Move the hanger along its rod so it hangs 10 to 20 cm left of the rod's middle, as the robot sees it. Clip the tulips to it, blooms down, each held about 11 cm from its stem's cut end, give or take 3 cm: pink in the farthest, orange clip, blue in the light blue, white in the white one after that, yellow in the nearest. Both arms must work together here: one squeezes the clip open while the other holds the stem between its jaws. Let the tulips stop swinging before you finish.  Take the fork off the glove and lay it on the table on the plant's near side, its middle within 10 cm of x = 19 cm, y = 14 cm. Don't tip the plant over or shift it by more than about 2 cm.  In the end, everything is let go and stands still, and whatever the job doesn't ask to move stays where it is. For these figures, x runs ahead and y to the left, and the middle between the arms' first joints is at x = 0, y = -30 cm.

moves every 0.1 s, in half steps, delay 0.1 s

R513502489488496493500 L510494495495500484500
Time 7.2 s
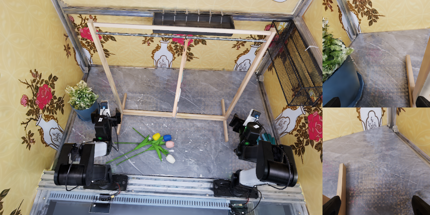C558 R610722374528534590593512466091 L429716382483528594598513513092

R529504480475490486500 L521488491492502468500
R540500469467486480500 L527476486489500455500
R536498466461480478500 L531470488487500447500
R527508452453474481500 L531476484478498445500
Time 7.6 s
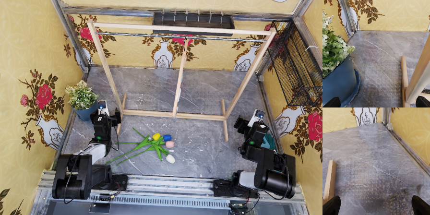C558 R617721371531540586594503465091 L430713380486532594599501514092

R522516438447472485500 L529486478472496444500
R517518423443472492500 L524488472470492446500
R510518413444470498500 L522486469468490446500
R496520432456474503500 L516494475473492460500
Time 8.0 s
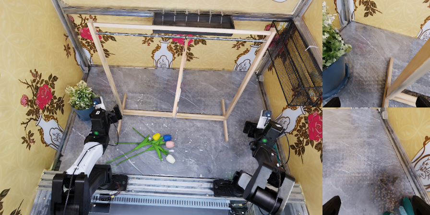C558 R625719362529555578595488472091 L433707379493541591596477518092

R485520427458476509500 L514490473476490463500
R483516419459478513500 L510488471478488463500
R489502421465482512500 L508476473482486467500
R489494417469486514500 L506464476484486467500
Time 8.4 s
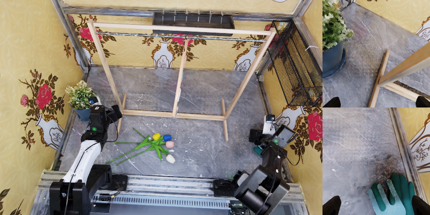C558 R628720350523571567597486481091 L435706375496553585589463527092

R478496411469486520500 L502466474484484467500
R476496405469488522500 L502468472482482467500
R470490406473488524500 L500466470484480467500
R462488408476490526500 L498464468484478467500
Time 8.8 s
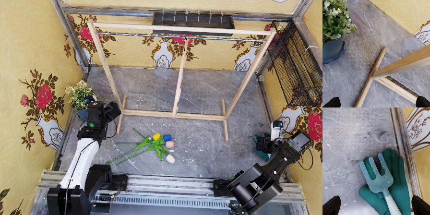C558 R630718335518582554598490482091 L436700372499560580580452537092

R458488411478492527500 L496464466484478469500
R458490441485490521500 L495458460482474465500
R460494471493488516500 L495454456480470463500
R463498492499488512500 L495450452477466459500
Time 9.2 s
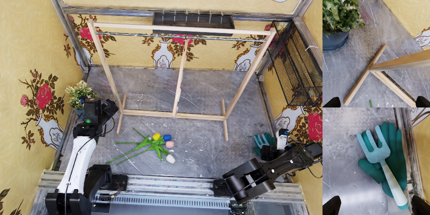C558 R629717324513588546598495481091 L436695369499565576569445548092

R474494500503490510500 L497454448475464458500
R482492503503492508500 L496460444473462458500
R484492505504494506500 L496464440471462458500
R490492505504496504500 L496464438473460460500
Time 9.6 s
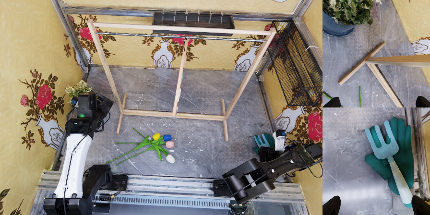C558 R626717323508589545599499486091 L435684363501572570545438564092

R492496503 L496462436473460460500
R496496502 L500464438476460463500
L498470444476464467500
L501478448478468471500
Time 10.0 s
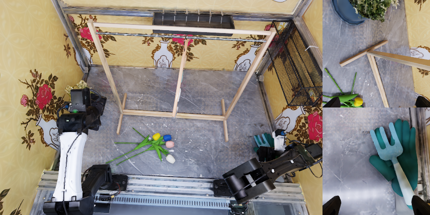C558 R625717324505588547599501487091 L435676356501577564522437575092

L499488460483476479500
L500492466485480483500
L500490470489482485500
L498484472491484487500
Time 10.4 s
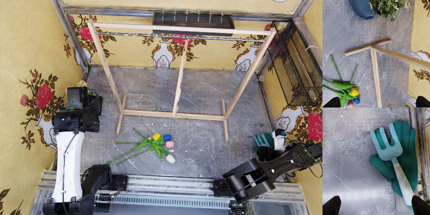C558 R625716324506588547599501487091 L435675352502580559510441580092

L498482472491484489500
L498484474491484489500
L498486474491484489500
L498488476491486491500
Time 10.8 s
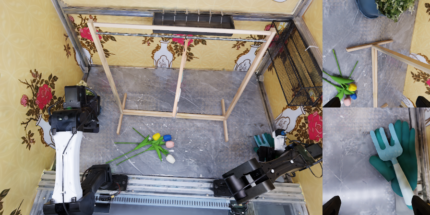C558 R625716324506588547599500487091 L435672350502582557501443582092

L499492480493490492500
L499494484496494494500
L499498486496496496500
L499496488
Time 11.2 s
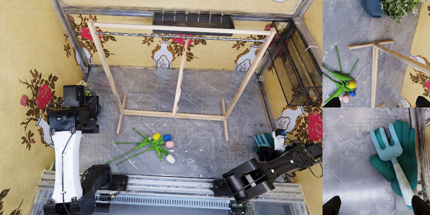C558 R625716324506588547599500487091 L434671349502583556497444583092

L501496490
L501494490
L499496492
L500498494
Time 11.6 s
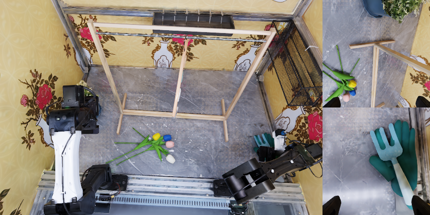C558 R625716324506588547599500487091 L434671348503583555496445583092

hold
hold
hold
hold
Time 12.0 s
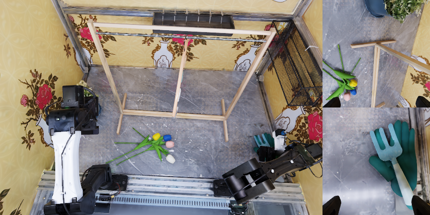C558 R625716324506588547599500487091 L434671347503584555495446584092

hold
R513516491501490490489
R525530484507480480489
R533544482508470471484
R527554484510462469489
R529552490512456467484
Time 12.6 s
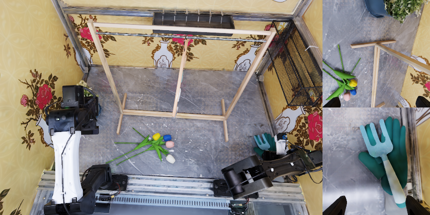C558 R630720320513586549599491491074 L434671347503584555495446584092

R532550492514454465489
R534548494516452463484
R532546496516452461489
R518532503512460469494
